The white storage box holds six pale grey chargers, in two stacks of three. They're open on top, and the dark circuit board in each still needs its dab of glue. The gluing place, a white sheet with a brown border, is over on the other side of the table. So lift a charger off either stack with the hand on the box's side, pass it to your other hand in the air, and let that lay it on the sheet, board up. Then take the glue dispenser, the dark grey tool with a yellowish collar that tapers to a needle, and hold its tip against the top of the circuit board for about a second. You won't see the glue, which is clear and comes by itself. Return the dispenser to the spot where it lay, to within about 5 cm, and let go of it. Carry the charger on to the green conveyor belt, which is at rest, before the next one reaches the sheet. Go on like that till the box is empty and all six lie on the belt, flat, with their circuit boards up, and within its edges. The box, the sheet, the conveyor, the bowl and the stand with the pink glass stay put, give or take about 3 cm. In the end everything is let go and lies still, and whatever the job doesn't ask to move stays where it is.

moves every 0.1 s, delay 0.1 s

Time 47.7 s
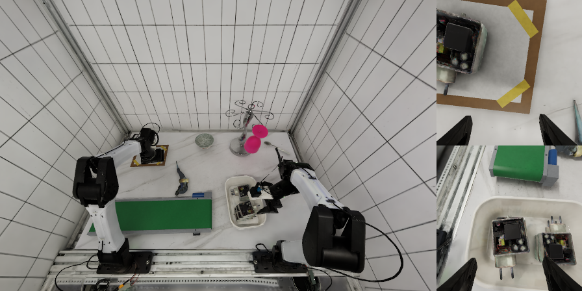C550 R537669313437576488482501598078 L408689383494595532599501516071

L480479523505515500500
L480479526505516500500
L481480521505513500500
L482481516504511500506
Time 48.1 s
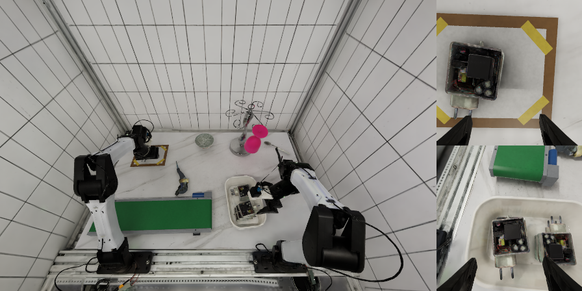C550 R537669313437576488482501598078 L401689388498594533600500506071

L487481514504510500506
L490480515505509500500
L491480514505508500500
L491479513505507500500
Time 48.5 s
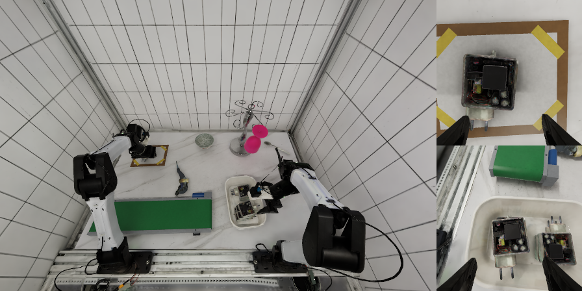C550 R537669313437576488482501598078 L396690390500595532600500499077

L491479513505506500500
L491479513505506500500
L491479513505506500500
L492480512505505501500
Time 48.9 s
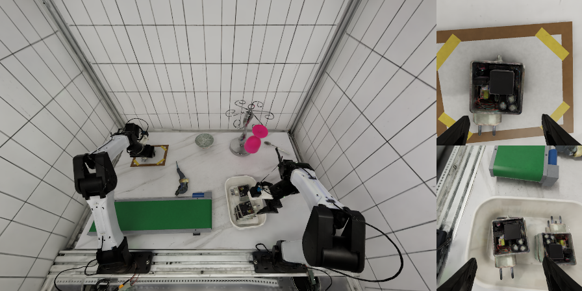C550 R537669313437576488482501598078 L394690392502595532600499496077

L494479510505504501500
L496479509505503501500
L497479509505503500500
L497479510506503500500
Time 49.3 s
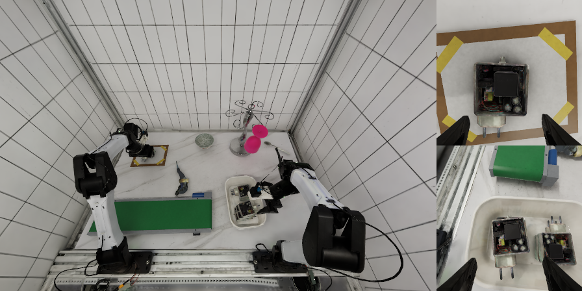C550 R537669313437576488482501598078 L393690392502595531600499494077

L497479510506503500500
L497479510506502500500
L497480509505502501500
L499484506504501501500
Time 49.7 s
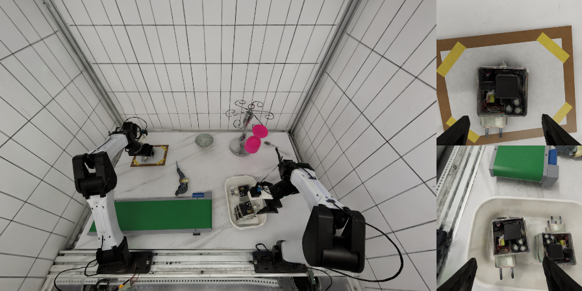C550 R537669313437576488482501598078 L392688393503594533600499493077

L500489502
L501493500
L501493500
L500493500
L500493500
L500494500
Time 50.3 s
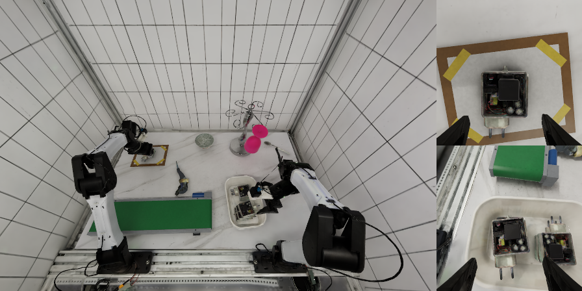C550 R537669313437576488482501598078 L392687394503594534600500492077

L500495500
L501497499
L501501499
L500503499
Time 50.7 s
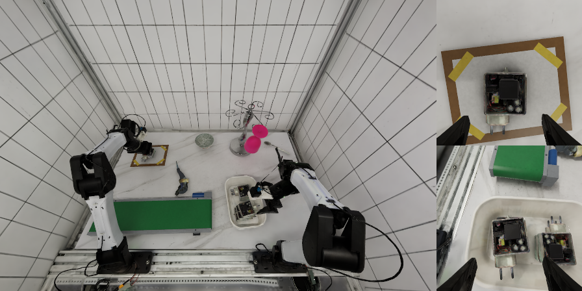C550 R537669313437576488482501598078 L392684395503593536600500492077

L500504499
L500504499
L500503499
L501503499
L500502499
L500502500
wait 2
R498504501500496499500 L500509505
R496509502500492498500 L500516509500501500500
R493519502501491497500 L500524513
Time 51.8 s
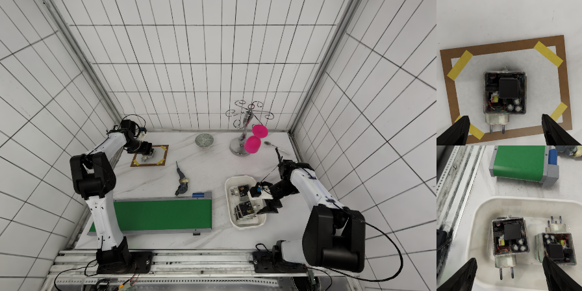C550 R537670312437576487482502598078 L392685394503593536600500492077

R491527502503489496500 L500532516
R492529502503492496500 L501533515
R494529501503495497500 L501528514
R497523503503498497500 L500520513
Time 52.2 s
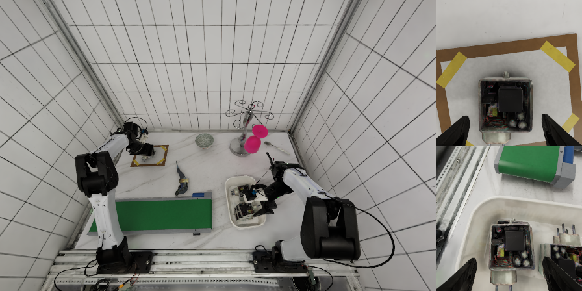C550 R533676312439576480473503596078 L392692396503594534600500492077

R498518503503499497500 L500515513
R499512504502499497500 L500512511
R500509503 L500511509
R501507501 L500511508
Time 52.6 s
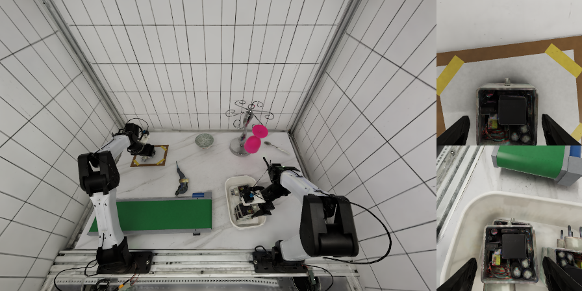C550 R532680312439577482472501596078 L391694398503594535600500492077

R502506500 L501511507
R502505499 L501511507
R502505499500500498493 L501511506500501500495
R501504499500500498493 L501510504499501500495
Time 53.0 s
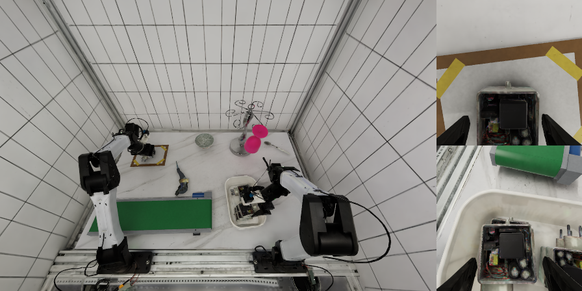C550 R533681313440578482472501596076 L391695399503593536600500492076

R501503499 L501506502
L501500502
L501498500
L501499499
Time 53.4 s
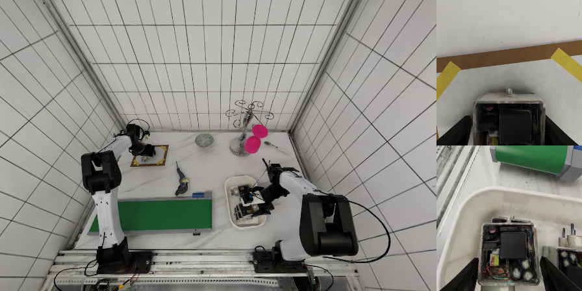C550 R533682312441579482472501596071 L391697400503593536600500492073

R500500500500500500495 L501500498500501499495
R500499500500500500495 L501500498500500499495
hold
hold
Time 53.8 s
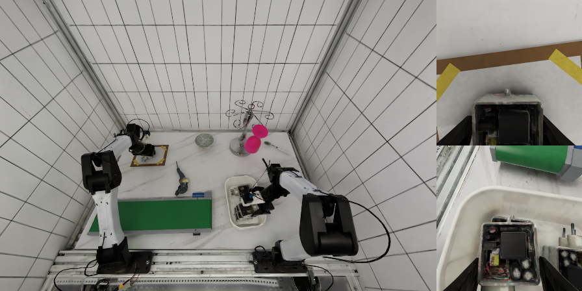C550 R533682312441579482472501596067 L391696400503593536600500491068

hold
hold
R500499500500500500479 L500500499500500500477
R500499500500500500479 L499498500500500500477
R500500500500500500487 L499497501501500500488
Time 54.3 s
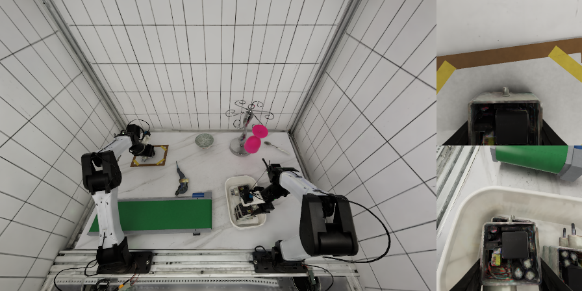C550 R533682312441579482472501596059 L392697400504594535600500491058

R500499500500500501487 L499497501501500500488
R500500500500500501487 L500497501500500500488
L500497501
L500497501
R499491500500502500490 L499486501
R499482500500503500490 L499476501
R500469501500506501490 L499456497
R500459502501507501490 L498439493
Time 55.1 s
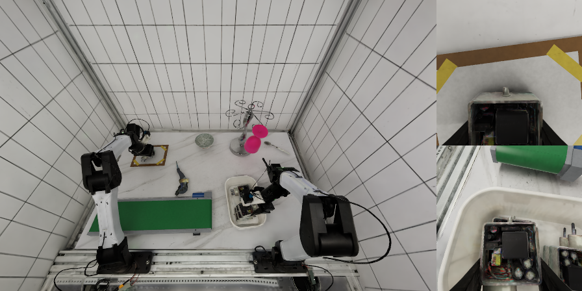C550 R533681312441579482473502596059 L392695399504594534600499491058

R499461501500507501490 L496443478502499501490
R498468498498506501490 L495448467503499501490
R498476496497506501490 L492461459503498501490
R498480497498505502490 L488477457502498501490
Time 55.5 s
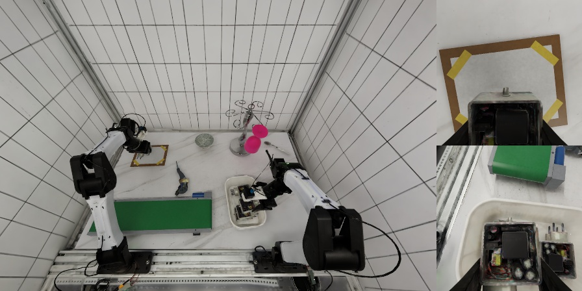C550 R533671313441580486478500597059 L392682392504594534600499491058

R499481498499504502490 L487488460502497501490
R498481500500504502490 L487491461503498501490
R498484501501503502490 L491489478504499501490
R498487501501503502490 L491486479506499501490
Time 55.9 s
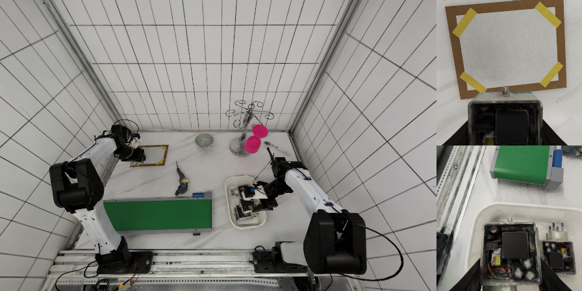C550 R533668312441580486480503598059 L390680376503595531600499494058

R498489502501502502490 L491485477506499501490
R498490502502502502490 L490488463504498501490
R498490503502501502490 L491488475504499501490
R498491503502501502490 L491488477505499501490
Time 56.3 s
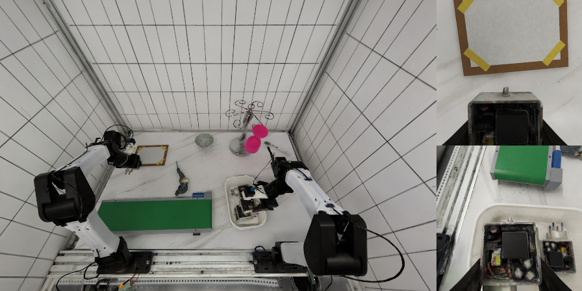C550 R533668312441580486481503598059 L388678366503595532600499496058

R498492503502501502490 L491490474504499501490
R498494501 L491492462503499501490
R499496500 L492491473503499501490
R499498500 L493490474503499501490
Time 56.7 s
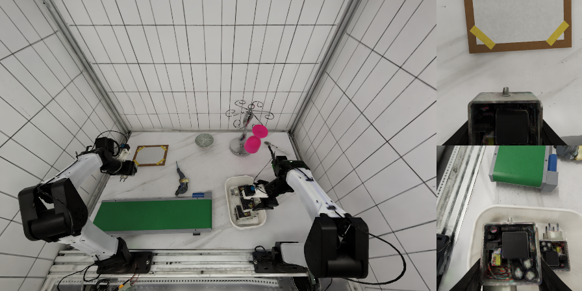C550 R533666312440579487482502598059 L385676355502594533600499498058

L493492472
L492496460
L493495470
L494494470502500501490
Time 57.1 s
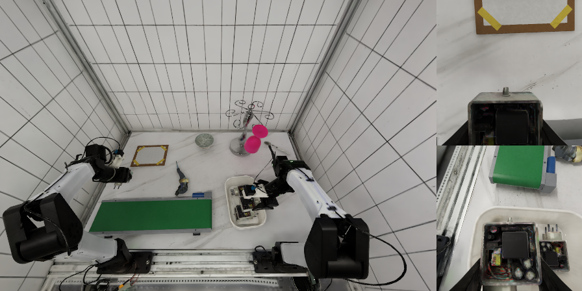C550 R532665312439579488482501598059 L383674345501594535600500500058

L496496468501500500490
L494497458
L495496470
L496496469500500500490
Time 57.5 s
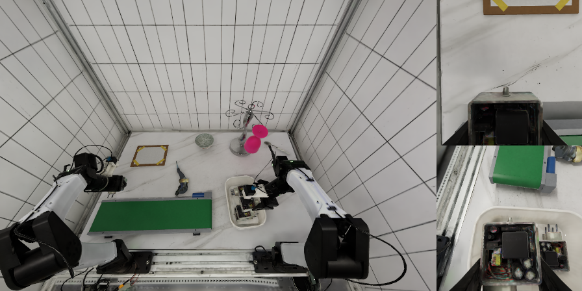C550 R532665312439579488482501598059 L381673334499593536600500502058

L497498465
L496500455499499499490
L498499467
L500501470
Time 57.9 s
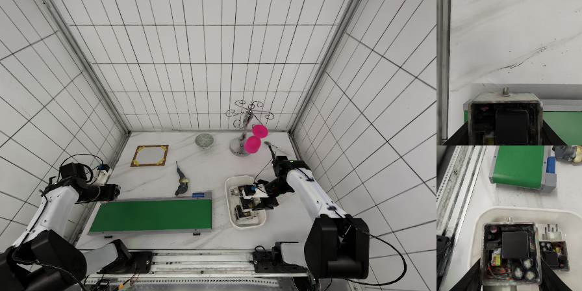C550 R532665312439579488482501598059 L378671323497593537600501505058

L501503472499502498490
L499505468
L501503474
L503507482500503499490
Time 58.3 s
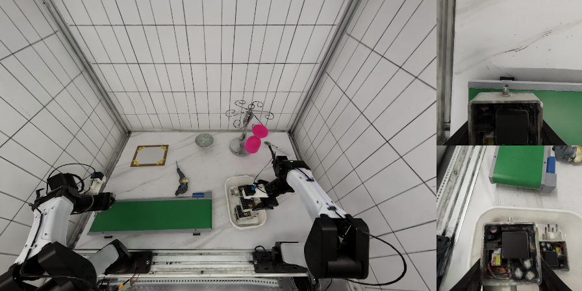C550 R532665312439579488482501598059 L377672315497593537600501507058

L504511488500503498490
L504513490500502498490
L502510494
L500506497
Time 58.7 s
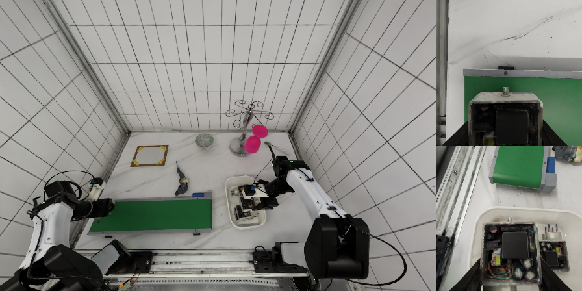C550 R532665312439579488482501598059 L377675310499594535600499505058

L499505500
L499507501
L500509502
L500507502
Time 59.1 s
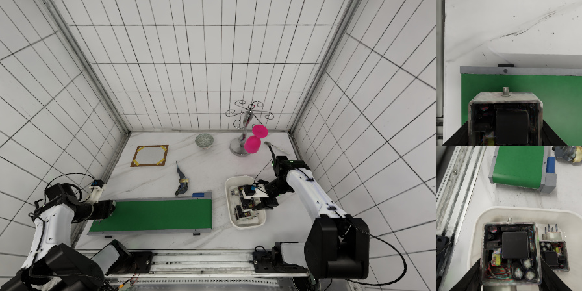C550 R532665312439579488482501598059 L377677309499594535600500505058

L500504502
L499502502
L500502501
hold
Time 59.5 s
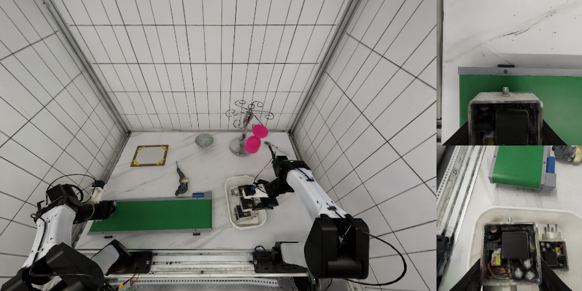C550 R532665312439579488482501598059 L377678309498593536600500505058

hold
hold
hold
hold
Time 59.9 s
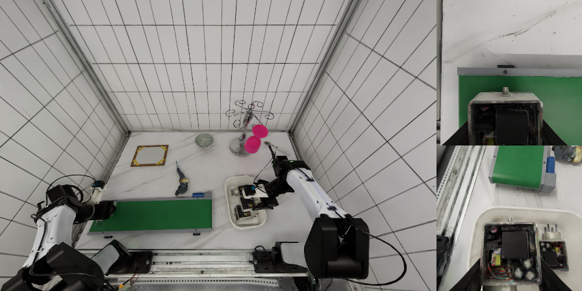C550 R532665312439579488482501598059 L377678309499593537600500504058

hold
L501507499499501500490
L502513497
L502516497499502500490
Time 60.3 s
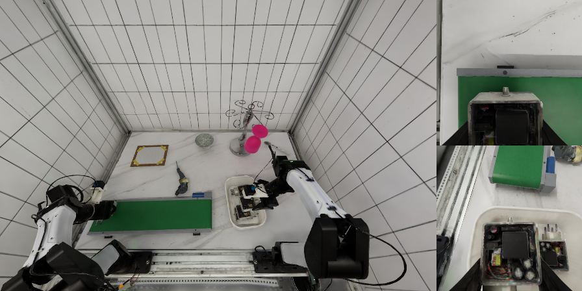C550 R532665312439579488482501598059 L377679309499593537600499504058

L501515498
L498511501
L497509502
L497505502
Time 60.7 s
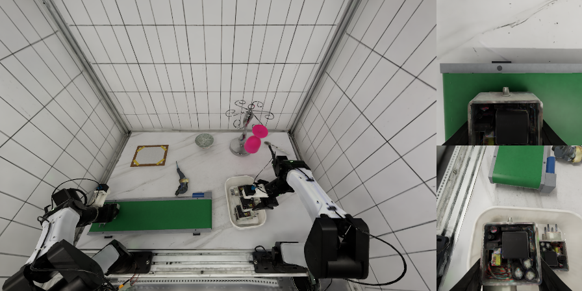C550 R532665312439579488482501598059 L378684308500593536600499502058

L498503502
L499501501
L499501501
hold
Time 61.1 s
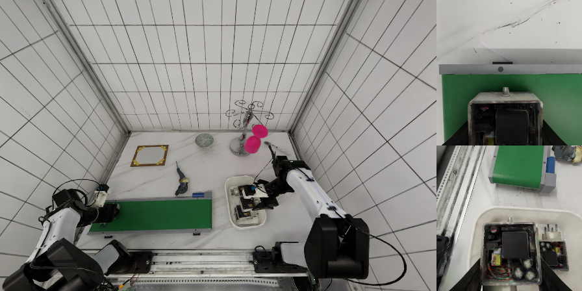C550 R532665312439579488482501598059 L378685308500593536600499502058

hold
L499501501500500500516
L499501501500500500516
L499501501500500500512
L501501498
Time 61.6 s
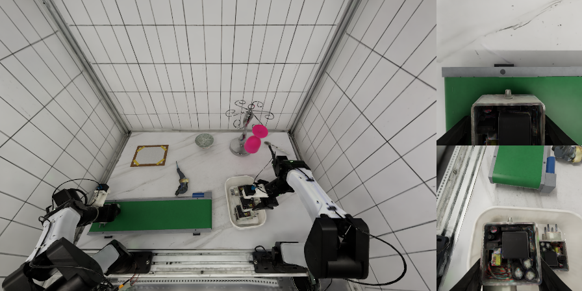C550 R532665312439579488482501598059 L377685309499593537600500502073

L502501497
L502501497
L502501497
L502501497
L502490498
L502479498
L503464499
L502452502502501500500
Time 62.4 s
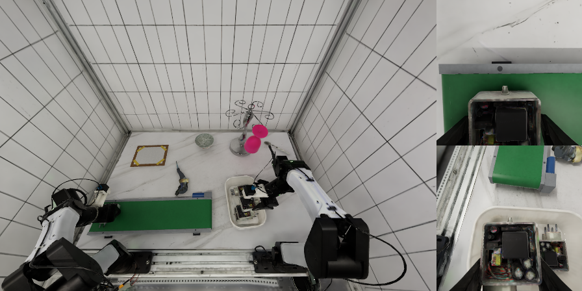C550 R532665312439579488482501598059 L378683308501593535600498502073

L503448503
L518458503504507497500
L533468503505513494500
L534478503505514494500
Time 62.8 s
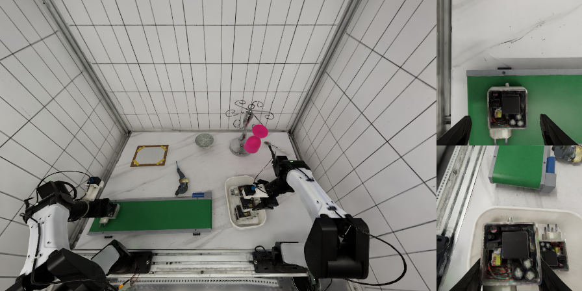C550 R532665312439579488482501598059 L379669310501592539600499500073

L539481506507516494500
L540482509509518494500
L533484509509515495500
L535485509509515494500
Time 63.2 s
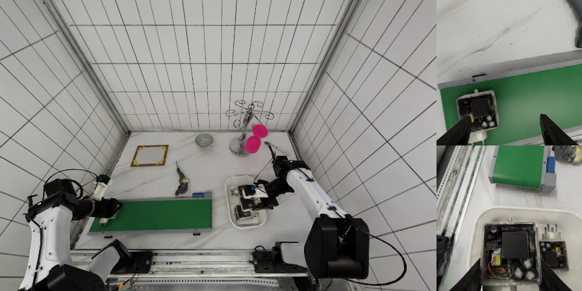C550 R532665312439579488482501598059 L391665311514589542598493483073

L539486509510517493500
L533489508508515495500
L536489508509515494505
L539490508509516493505
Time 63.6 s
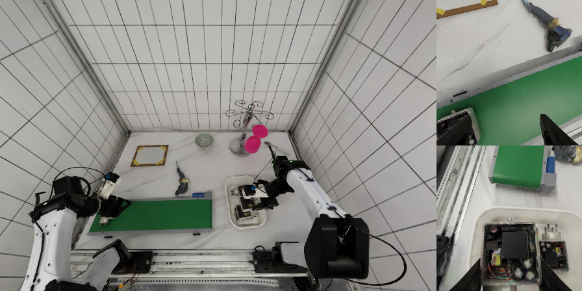C550 R532665312439579488482501598059 L400662313525585546594490467074

L533491507508514494500
L534489509510514493500
L537487511511515493500
L532489510509513494500
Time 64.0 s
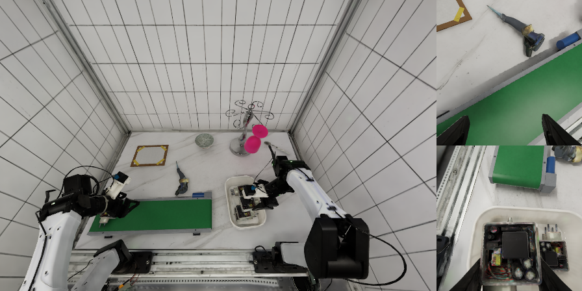C550 R532665312439579488482501598059 L411661314538580546587487451077

R491498505499500502490 L534487511510513493500
R481497510499499504490 L536486512511514492500
R481496511499499504490 L531488511509512493500
R472493517499499507490 L530487511509511493500
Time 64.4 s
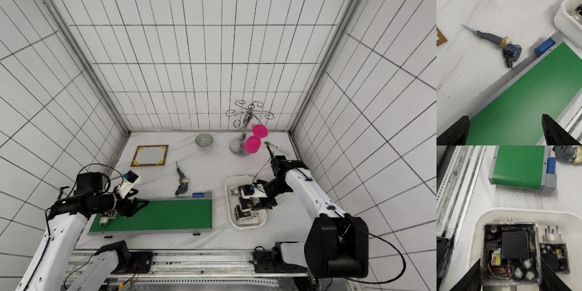C550 R531666313439578486481502598059 L422659316550575544576487436077

R465490523500500509490 L528486511509510493500
R457488527500499510490 L533487511510512493500
R467490522500500509490 L524488509508509494500
R466489524500501509490 L524488510508509494505
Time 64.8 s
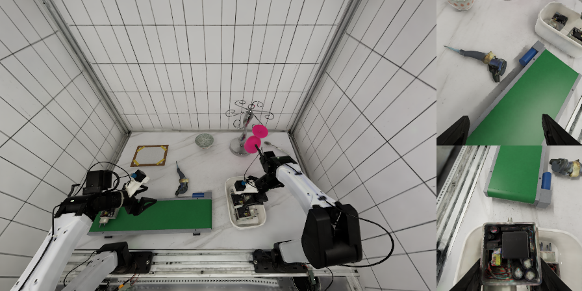C550 R521665317436575483478503597059 L431657317559569542567488426077

R463489524499500510490 L526487511508510494505
R455487527499499512490 L532488511509512493500
R464489523499499510490 L525489509507509494500
R463489522499500510490 L525488510508509493500
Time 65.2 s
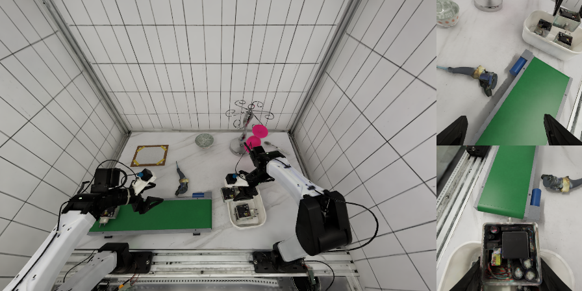C550 R512663322432571481476504597059 L438656319566564538557489419081

R460488522499500511490 L527487510509510493500
R452487524499499512490 L533486510510513493500
R462489520500499510490 L526487508508510494500
R461489517500499509490 L525486509508510493500
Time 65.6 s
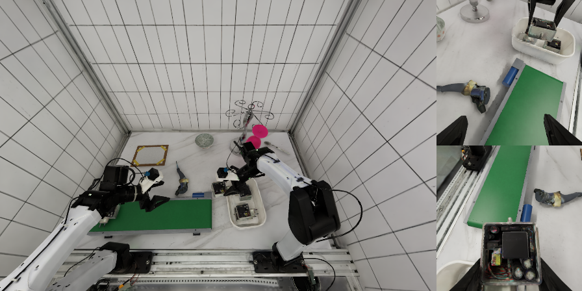C550 R501662327428566479475504597059 L446655320573559533547491412081

R462489513500500508490 L525485509508509493500
R459490511500499508490 L527485509508510493500
R464491510500500508490 L523485508508508494500
R470492509501500507490 L519484508508507494500
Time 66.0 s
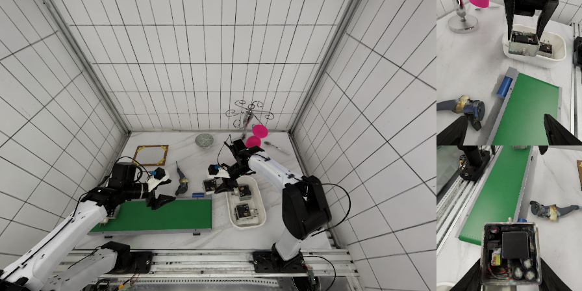C550 R492661328426563477474504596059 L452655321578555528539492408081

R473492508501501506490 L517484508508506495500
R475492506502500505490 L516484507507506495500
R477493506502500505490 L514485507506505496500
R480494506502500505490 L512484507507504496500
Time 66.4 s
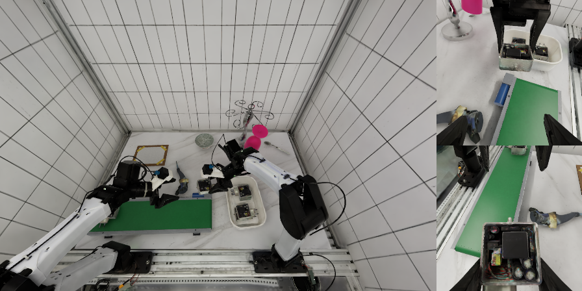C550 R486660328425562477474505597059 L456654322581553525533493406081

R482495507502500504490 L512483507507504496500
R482495506502499504490 L512482507507504496500
R482496505502499504490 L513482507507504496500
R483496505502499504490 L512482507507504496500
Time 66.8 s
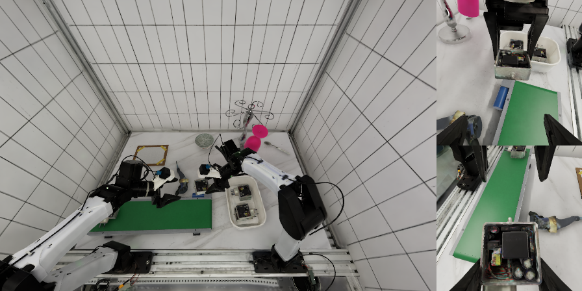C550 R483660328424561477475505597059 L458654322582552524531494405081

R485495507503500504490 L510482507506503496500
R488496507503500503490 L508483507506502496500
R490496507503499503490 L507483506506502497500
R491497507503499503490 L507484505505502497500
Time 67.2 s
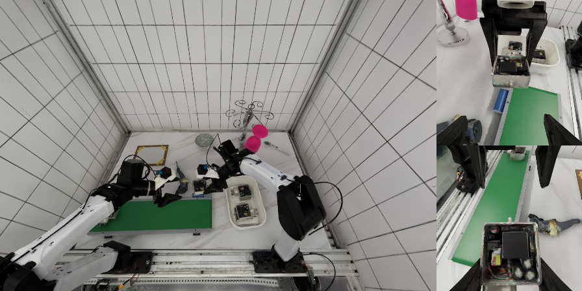C550 R482660327424561477475505597059 L459654323583551523529495405081

R491497507503499503490 L506484505505502497500
R491497507503499503490 L505487505504502497500
R492496506503499503490 L503492503503501498500
R494496505502499502490 L502497501
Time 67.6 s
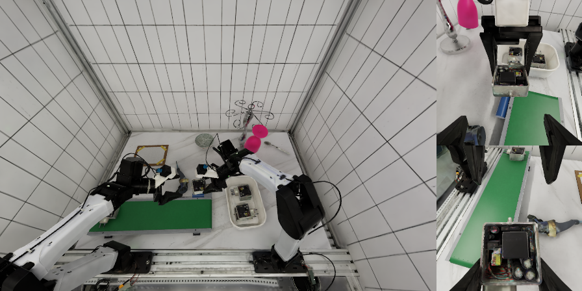C550 R481660328423560478475504597059 L460650324585548524528498404081

R497497502
R498498501
hold
hold
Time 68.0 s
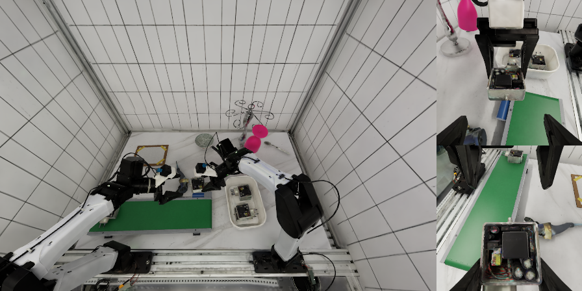C550 R479659330423560478474502597059 L461650324585547524527499404081

hold
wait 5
L509506502500500501500
L518511505501500502500
L523516507
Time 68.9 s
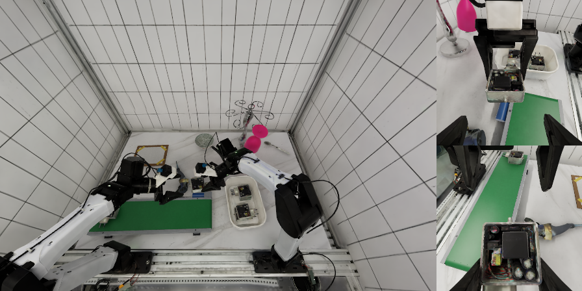C550 R479659329423559478474502597059 L462650324586547522526499403081

L519518511501497503500
L514518512501496503500
L509516510500496503500
L507516509500496502500
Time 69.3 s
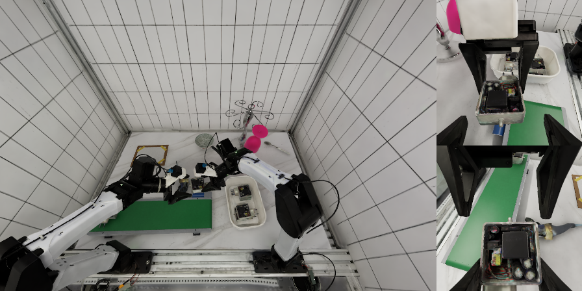C550 R479659329423559478474503597059 L470652325586547521523500403081

L505515507500496502500
L505515506500496502500
L505515505499497502500
L504515505499497502500
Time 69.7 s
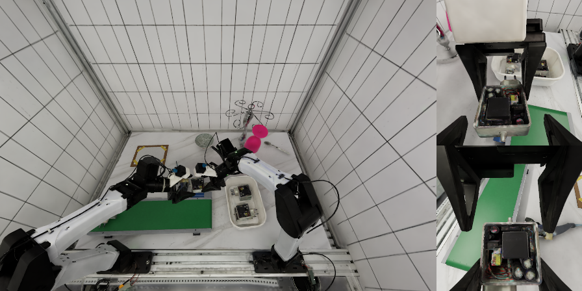C550 R479659329423559478474503597059 L473654326586547522524501403081

L504515505499497503500
L503514505500497503500
L500512504500497502491
L498511504500497502491
